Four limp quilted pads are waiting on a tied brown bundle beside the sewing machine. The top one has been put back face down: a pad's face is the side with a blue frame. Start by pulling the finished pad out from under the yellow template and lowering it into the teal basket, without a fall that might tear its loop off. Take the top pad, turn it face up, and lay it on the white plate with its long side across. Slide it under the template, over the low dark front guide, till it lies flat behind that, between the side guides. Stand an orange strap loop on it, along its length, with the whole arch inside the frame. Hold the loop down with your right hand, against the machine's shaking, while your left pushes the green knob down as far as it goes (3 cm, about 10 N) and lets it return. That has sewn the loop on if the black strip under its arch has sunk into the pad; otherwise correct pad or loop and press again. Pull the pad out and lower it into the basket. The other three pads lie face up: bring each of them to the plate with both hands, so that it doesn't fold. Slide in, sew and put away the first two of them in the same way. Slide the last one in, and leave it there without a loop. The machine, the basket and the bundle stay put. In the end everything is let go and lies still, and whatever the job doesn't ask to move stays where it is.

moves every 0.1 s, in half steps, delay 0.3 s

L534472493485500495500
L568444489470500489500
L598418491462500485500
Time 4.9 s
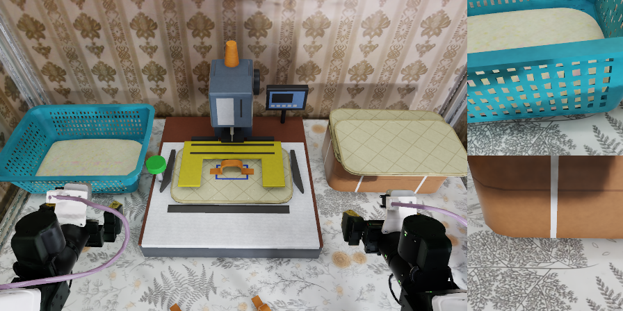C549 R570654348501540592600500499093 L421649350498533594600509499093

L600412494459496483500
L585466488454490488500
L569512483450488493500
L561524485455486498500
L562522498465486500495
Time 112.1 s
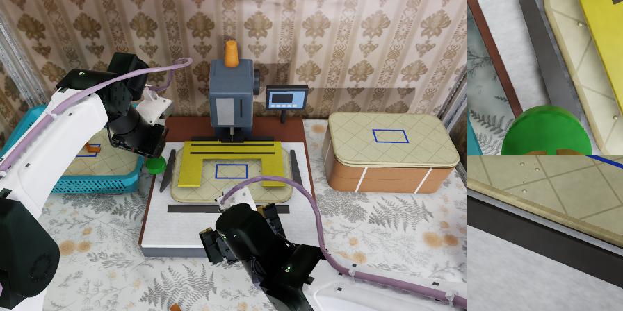C549 R497646337470557577591492541092 L453634373515593533593498464000

R497486411494418492500
R504500400492418488500
R508510391490418488500
R510520381489416485500
R514524376489416487500
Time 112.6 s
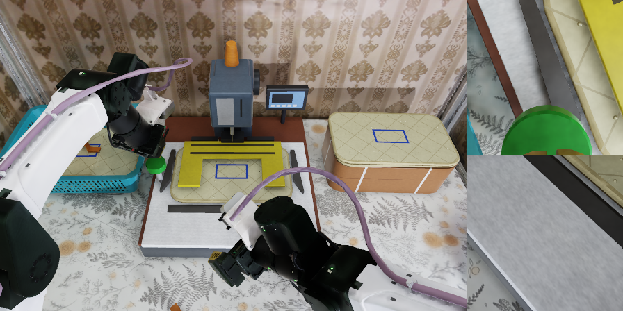C549 R496642327442560556564491576092 L453634373515593533593498464000

R517530369487418487500
R522532364486418489500
R525534360486418489500
R528534359486418489500
R528534357486418489500
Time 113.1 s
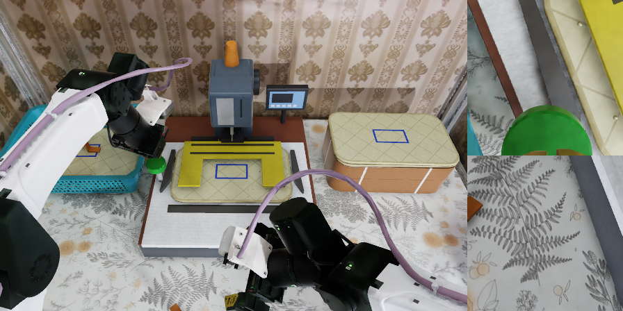C549 R497646311430568522522491597092 L453634373515593533593498464000

R529536355484418488500
R522528382484438490500
R519518416485460493500
R514504448488478497500
R511498461490486500500
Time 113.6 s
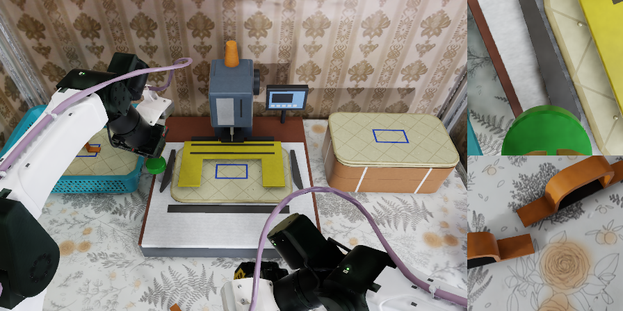C549 R500652292434574488477495597092 L453634373515593533593498464000

R508496465488490499500
R507496467488492499500
R507496471490494498500
R504496480494496499500
R503496488
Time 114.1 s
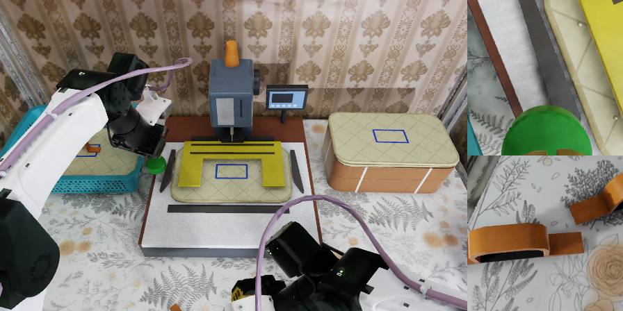C549 R501654287437575480466497594092 L453634373515593533593498464000

R501496496
R500496500
R500496502
R500496502
R500496502
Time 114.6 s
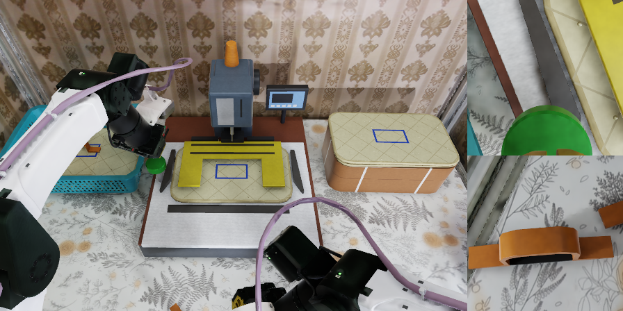C549 R502654284438575475464501593092 L453634373515593533593498464000

hold
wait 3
R480518489500496500500
R460534477500492500500
R464534480500494500500
R464548488498498498500
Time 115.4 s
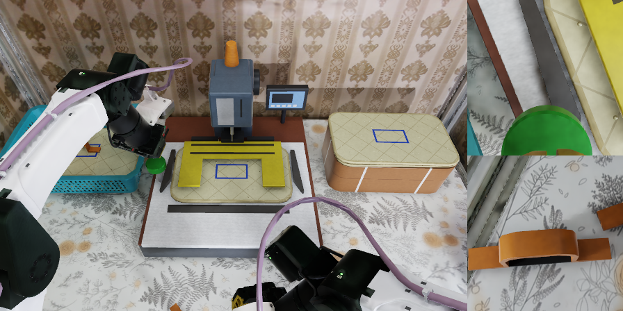C549 R501653284438574475463500593092 L453634373515593533593498464000

R466552496500502498500
R468550497
R473552500500502498500
R478548507
R481548510504504499500
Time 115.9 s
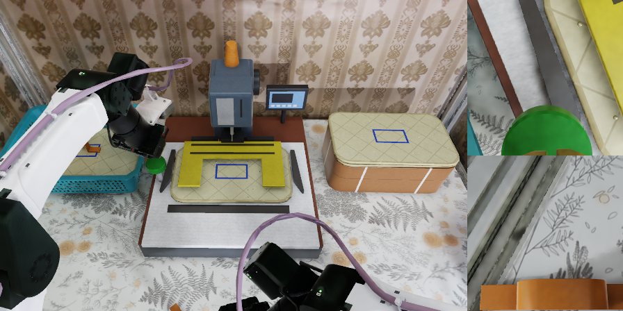C549 R495657278439573470456501590092 L453634373515593533593498464000

R486542509504504499500
R490538510505506497500
R489538512503506497500
R492540510503506497500
R493544511503506495500
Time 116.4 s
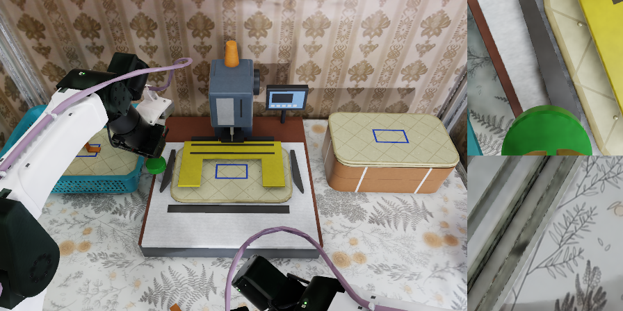C549 R492662276439573468455501589092 L453634373515593533593498464000

R494544509503506495500
R495538511503506495500
R497534512503506497500
R499530512503506497500
R499528512503506495493
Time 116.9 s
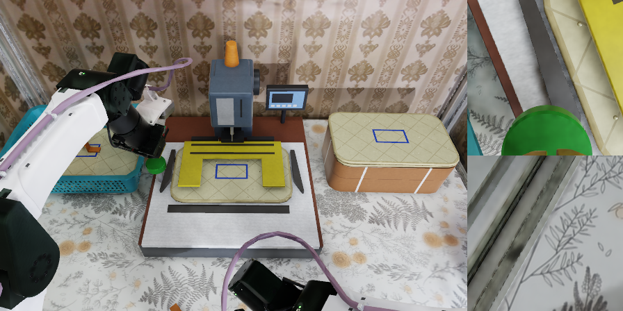C549 R491665276439573468455502589092 L453634373515593533593498464000

R500528510503506495493
R500526510503506495486
R502522509503504497486
R501514506502504498486
R499506506502502498486
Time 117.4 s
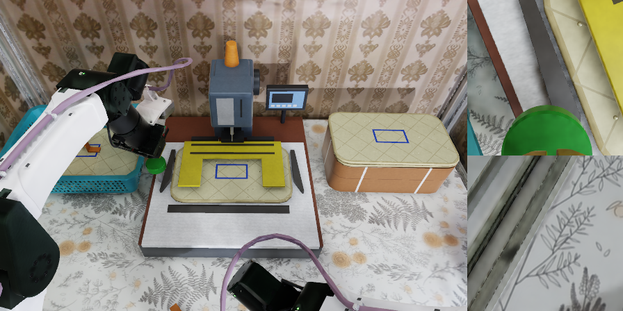C549 R490667276439573469456501590083 L453634373515593533593498464000

R499502504502502500486
R500500502500500500486
R498498500500500500486
R500498498500500500486
R500498498500500500486
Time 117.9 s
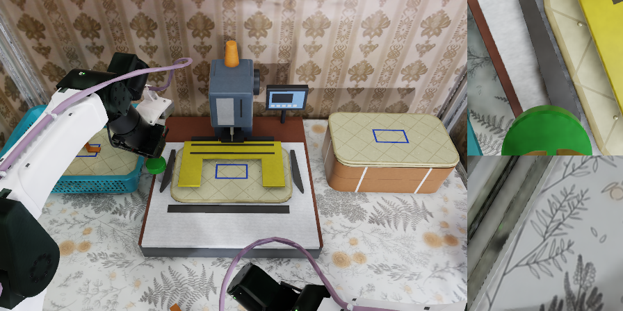C549 R490669277439574471458501591056 L453634373515593533593498464000

R500498498500500500493
R500498498500498500493
R500498498500500500493
hold
hold
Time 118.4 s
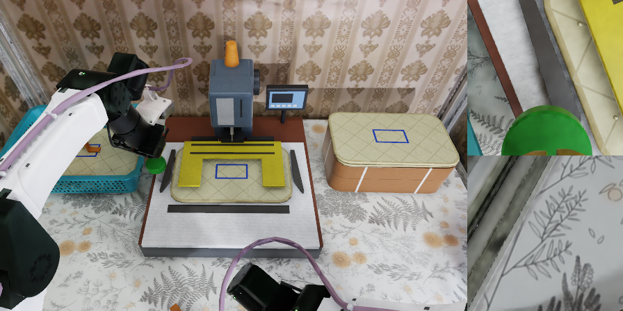C549 R490669277439574471458500591051 L453634373515593533593498464000

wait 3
R501466504
R501432506
R501410523500516500490
R495394540502530502490
R499406557500550500490
R505422567498562498490
R507430579497574497490
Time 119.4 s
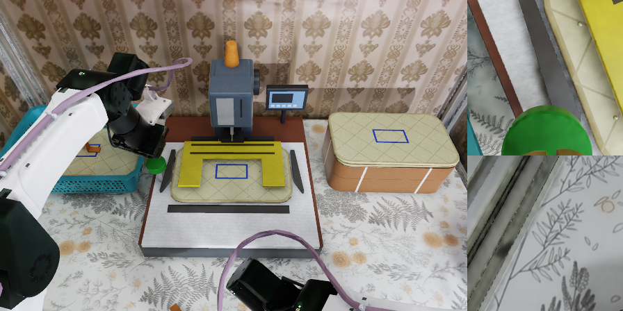C549 R490662278439574473460500592051 L453634373515593533593498464000

R507428590498580500490
R503424595500582500490
R502420599502584502490
R503420607503584503490
R506426610503584503490
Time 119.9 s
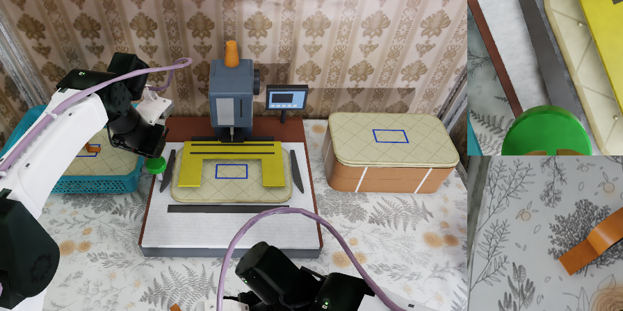C549 R491651286434575495494502600051 L453634373515593533593498464000

R510434621505586503490
R514444630505586503490
R517464645504586501490
R519480654502586498490
R522486657502586498490
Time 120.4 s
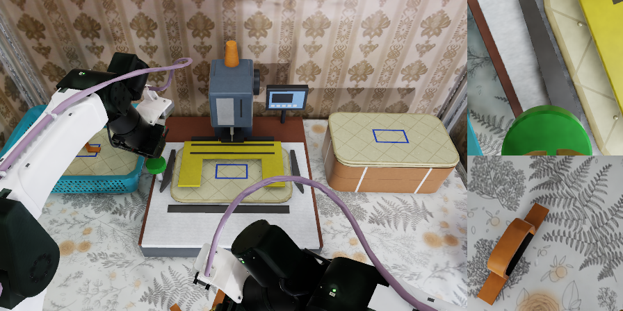C549 R490640302438574525540502592051 L453634373515593533593498464000

R522482657504586499490
R524478657506586499490
R526478658506586499490
R533482655504586499490
R538488652505586497490
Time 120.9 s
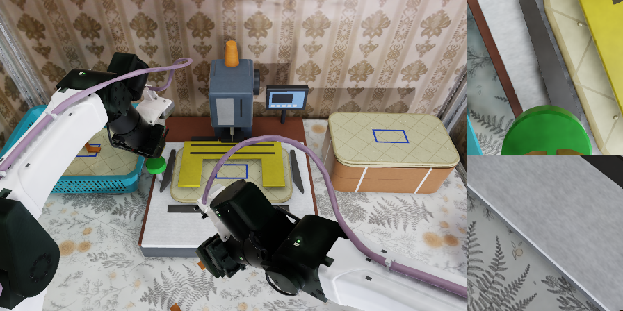C549 R490638327458575550578502563051 L453634373515593533593498464000

R541490647503586497490
R546494644501586494490
R548498597502564492490
R552504551500542490490
R553508512497524487490
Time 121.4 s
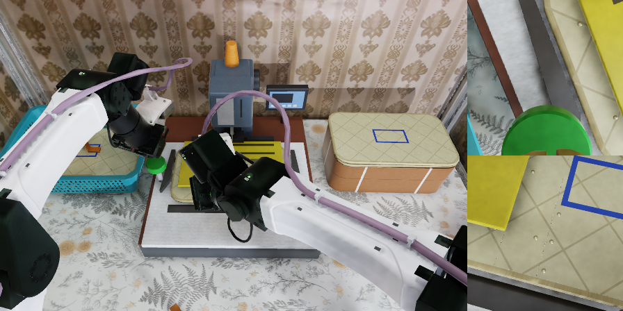C549 R488636355484574565598504520051 L453634373515593533593498464000

R538500513500516490490
R529494517504512493490
R524492520506510493490
R520494519503508495490
R517500514501506496490
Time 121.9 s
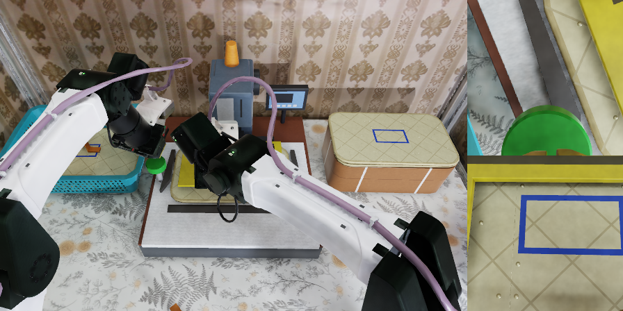C549 R491637362498575566600502501051 L453634373515593533593498464000

R511506507
R504506501
R498504498
R497504497
R496500499
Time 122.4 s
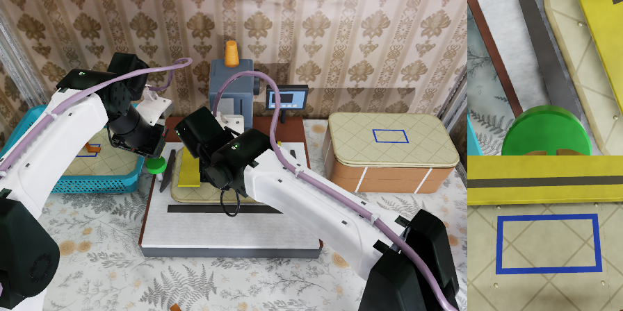C549 R494635364502574567600500497051 L453634373515593533593498464000

R496500499
R496500499
R496500499
R496500499
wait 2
R501514523
R504530548
R506542565
R509544570
R500526553503494503490
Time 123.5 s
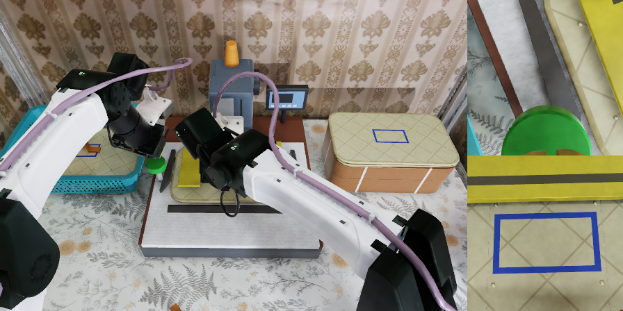C549 R494637365503574567600499496051 L453634373515593533593498464000

R490514543505490505490
R482508535506490508490
R480506534506490510490
R483512531506492508490
R488514526505494507490
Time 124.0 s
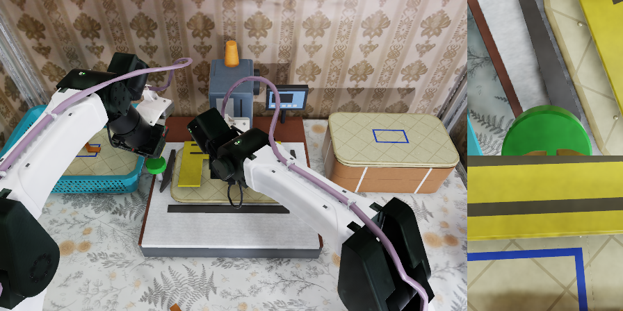C549 R498646374507576565600496494051 L453634373515593533593498464000

R486512524506494508490
R487510520505494507490
R488514516505494505490
R491522512501494504490
R494528509501494504490
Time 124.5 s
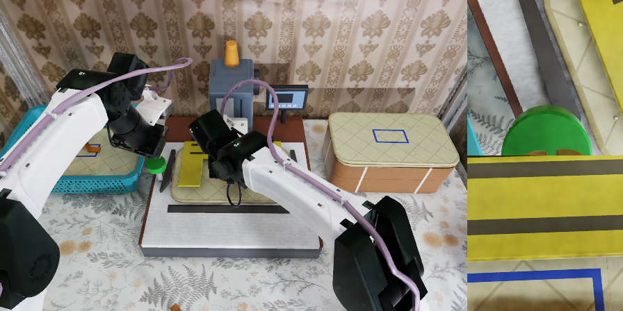C549 R497649377505575566600498495051 L453634373515593533593498464000

R494530507500494502490
R495526505500494502490
R494516507500494502490
R495518505500494502490
R495518503498494502490
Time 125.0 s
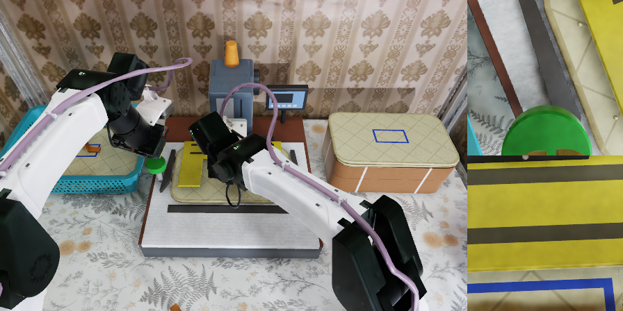C549 R496650378504574567600499495051 L453634373515593533593498464000

R495516505500494502490
R497516503
R498516502
R500516498
R501516496
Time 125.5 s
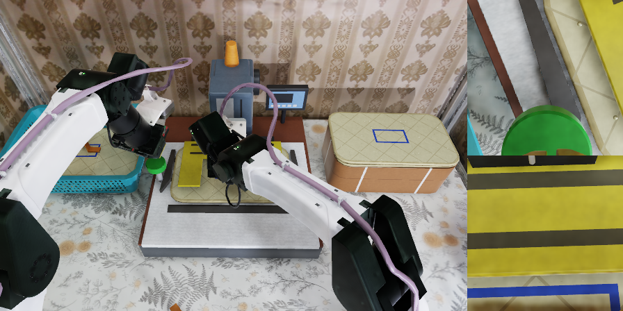C549 R496651379503573568600500496051 L453634373515593533593498464000

R501516496
R501516494
R503516495
R503516495
R503516495 L500520502
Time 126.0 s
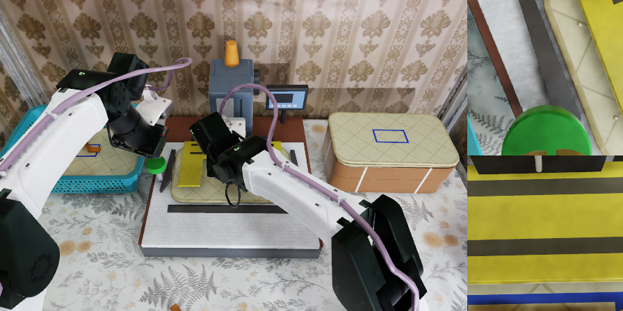C549 R495651380502572569600500497051 L453634373515593533593498464000

R503516495 L501540504
R503516495 L501550506
R503516495 L503540515
R503516495494498501490 L501530521508500500500
R503516495494498501490 L503532521511500498500
R503516495 L503538523511500498500
R503516495 L504546526509500498500
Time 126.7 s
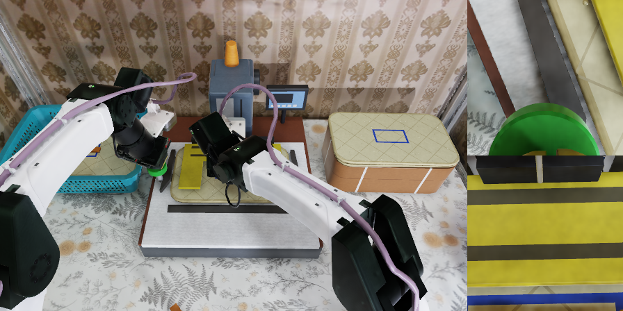C549 R495651380502572569600500497051 L453643372514595529593497464000

R503516495 L504554528506500499500
R503516495 L506562528506500499500
R503516495 L506568530506500499500
R503516495 L505574532506500499500
R503516495 L505566532506500499500
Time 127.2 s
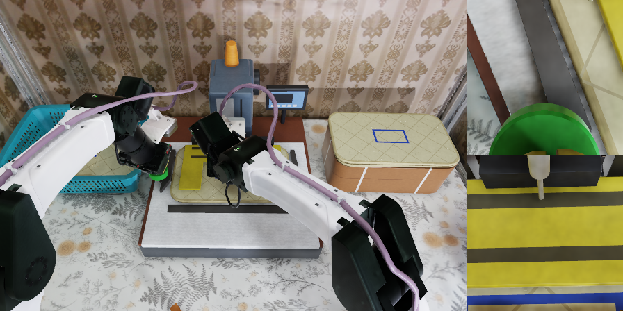C549 R495651380502572569600500497051 L453647372515594531593497464000

R503516495 L505566532
R503516495 L507566532
R503516495 L507566532
R503516495 L507566532
R503516495 L505540524
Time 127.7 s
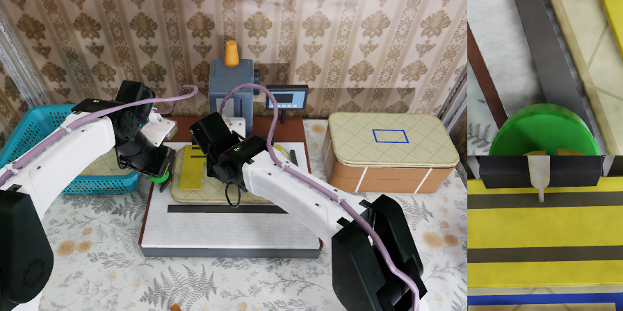C549 R495651380502572569600500497051 L453648372515594532593497464000

R503514495 L507514516
R503516495 L507514516
R503516495 L504516517
R503516495 L502516517
R503516495 L502516517
R503514495 L502516517
R503516495 L502516517
R503514495 L502516517
R503514495 L502516517
R503516495 L502516517
R503516495 L502516517
R503514495 L504516517
R503514495 L502516517
R503516495 L502516517
R503516495 L503490515
R503514495 L504464511
R503514495 L502440509
R503514495 L501426506
R503516495 L500424498
R503516495 L498428489
R503514495 L498446465491500502500
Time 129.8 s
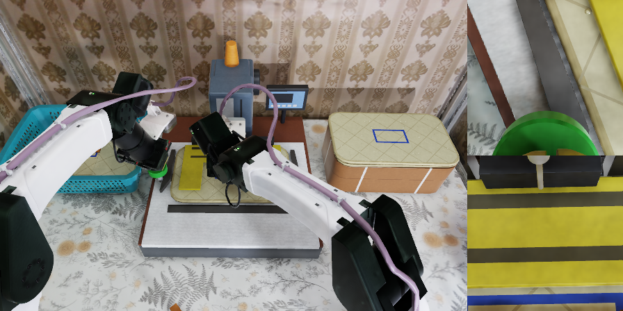C549 R495651380502572569600500497051 L453642373515593534593498464000

R503514495 L496462444489500504500
R503506495494500499514 L496486446487500503500
R503496495494500499509 L499482457493500503500
R503496495494500499526 L502476472
R503490495497500497518 L500476480
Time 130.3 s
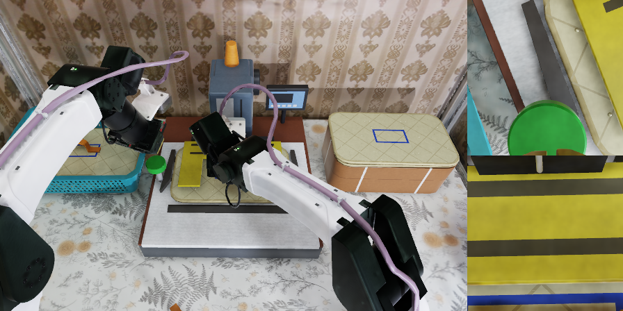C549 R495651380502572569600500497052 L453630372516592535593498464000

R501482496500500498511 L502478482
R501480496 L500480484
R501478496 L501480486
R500478498 L500486490
R500458490 L499496496
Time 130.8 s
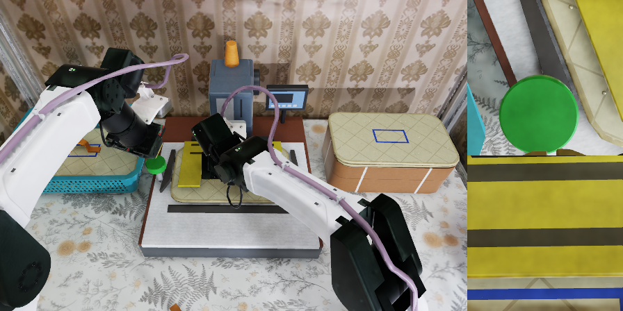C549 R495653379501574567600501498079 L453629369515593533593498464000

R500436484
R502418464 L500504500
R507406448 L500504502
R516394420506500501500 L500504502
R521386398508500502500 L500504502
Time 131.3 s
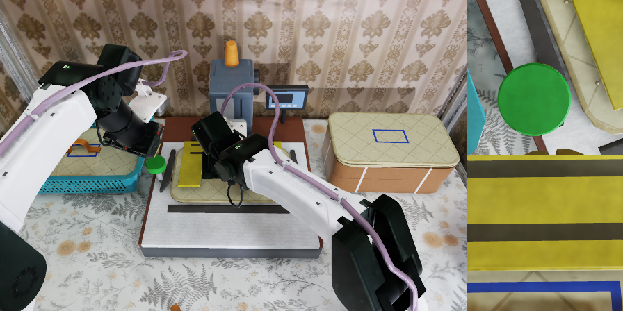C549 R496652379502576565600499498079 L453627367515593534593498464000

R542396403510494494500 L500504502
R563410420509488488500 L500504502
R599430453510476476500 L500504502
R621442480512466466500
R635444502513458462500 L542512497509490498520
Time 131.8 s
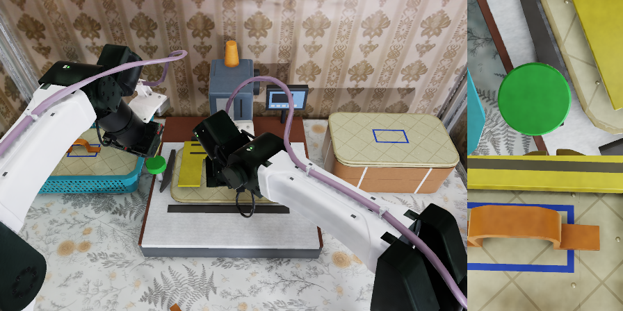C549 R501640364501577564600497502079 L453627367515593534593498464000

R634442514515452460500 L584520492519480496520
R621440517515446462500 L621518492530472494535
R613442517513440460500 L638494508545466490521
R609448527513438460493 L631478527554460486531
R607454534512436458493 L620478533555454484520
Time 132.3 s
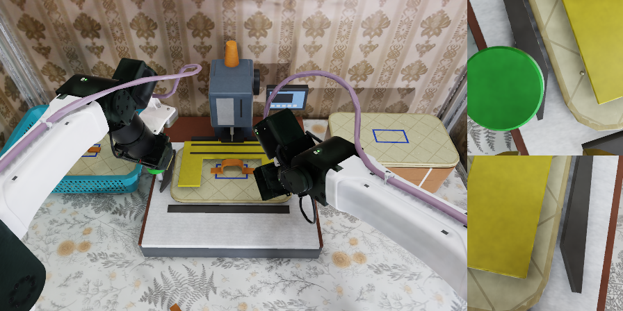C549 R528635359508577563594473521079 L460633362511594532595500467024

R602460546512434456486 L615482534555452484531
R598462557512432456486 L619486529553452485521
R594464564512432456486 L579492532540462488511
R593468570512430454486 L537504535526470492500
R590470582512430454486 L505500540518478494500
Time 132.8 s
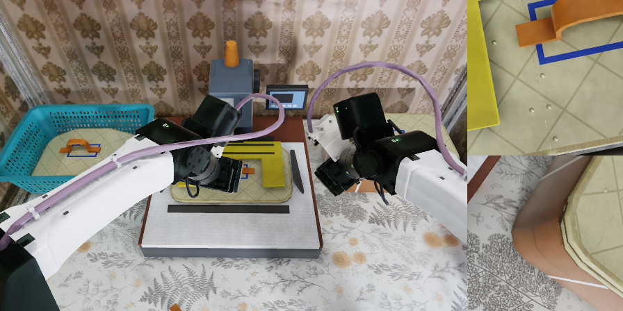C549 R555632364509576564573451548065 L488636358508584554599502483074

R591472588513430452486 L490490543516482493500
R590472590513430452486 L496492536512488494500
R593470589513430452486 L499494531509492496500
R553470565514446466486 L501498525507494497500
R516472540513462480486 L504498517506498499500
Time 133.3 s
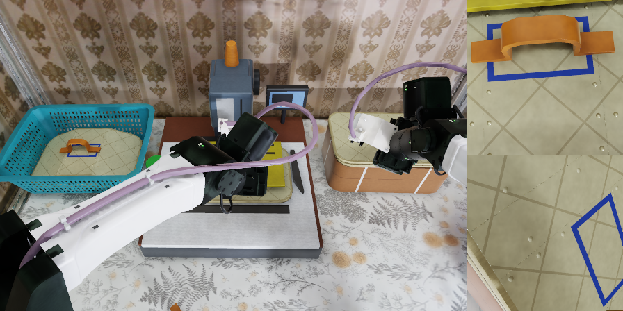C549 R580632376508576565536437569038 L496636358503578563600500494080

R485474521512474490486 L506494512
R475472521513482497488 L505490507
R477472519512488501491 L503494503
R479472520512492501493
R482474518512494503500 L500504498
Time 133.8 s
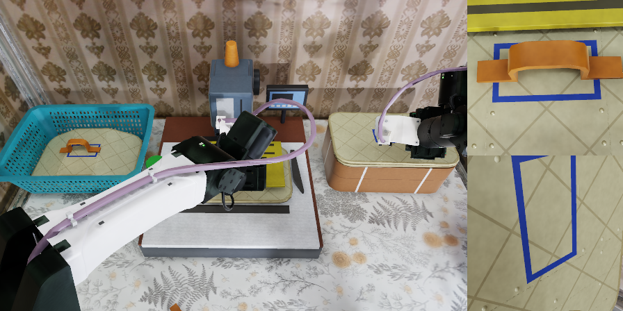C549 R592632383506574566508433574012 L496636362502575566600500498080

R486478515510496502500 L499504496
R492484508506498501500 L498504498
R497490503 L498504498
R500494500 L498504498
L498504498
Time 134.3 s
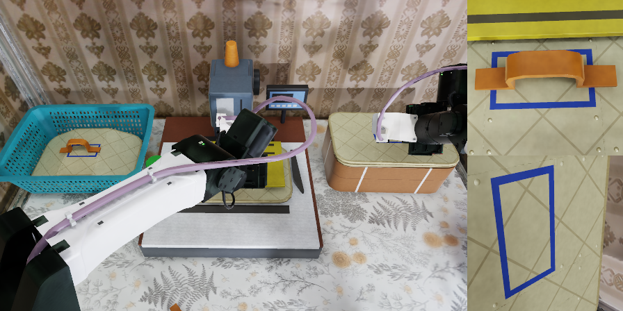C549 R590630385503572570505430571000 L496635362502574567600499498080

L498504498
L498504498
L498504498
R502518517496500499500 L499520522
R502536535492500500500 L500536547
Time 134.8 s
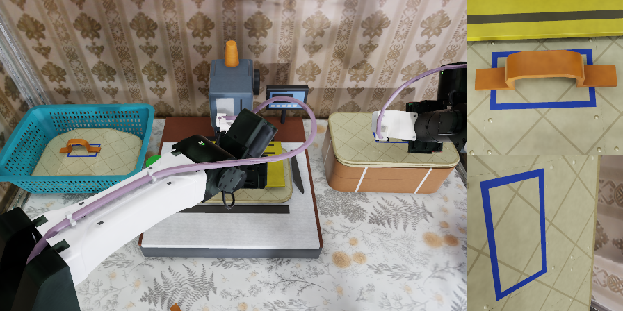C549 R590629386502571570505429571000 L496635362502574567600499497080

R503540533490500500500 L502534548
R502566529482500500500 L506532557
R501578521477498501500 L512524556501502494500
R503564515482500500500 L518508547504504491500
R503568507480500500500 L515518542502504492500
R500568500479500501500 L513522534501504494500
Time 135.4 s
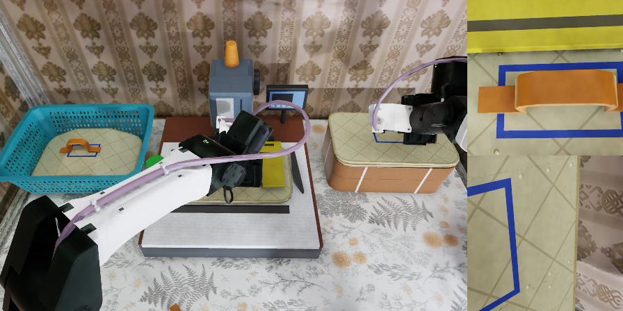C549 R590630393502570571505429570000 L494644369498576565600503499080

R500558500484500500500 L516518530502504492500
R501562494484500500500 L515520524502504492500
R500560490485500501500 L514516522502504492500
R500558490485500501500 L516514520504502493500
R500558490486500499500 L514514518503502495500
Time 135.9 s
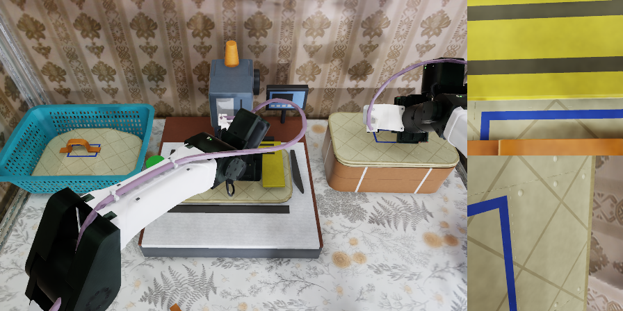C549 R590636398502572569505431572000 L494649376499576565600502499080

R502560492488500499500 L513508513501502494500
R502562492488500499500 L512498511503502495500
R501564494490500500500 L512492509504502493500
R501568494490500500500 L510492508501502494500
R502566492488500499500 L511494507501502494500
